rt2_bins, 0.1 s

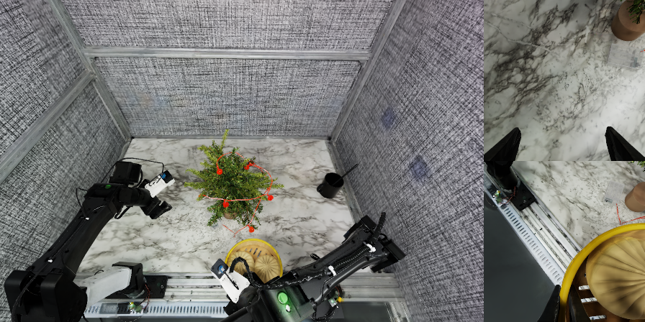R -39 -34 206, 37 45 -81, 77 -64 -1, 8. L 258 236 157, 40 -33 -85, -73 -68 -8, 85. Camera -138 -51 860, 64 -1 -77, -1 -100 1

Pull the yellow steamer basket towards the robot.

0 127 138 123 127 128 129 255 124 126 131 130 132 122 25
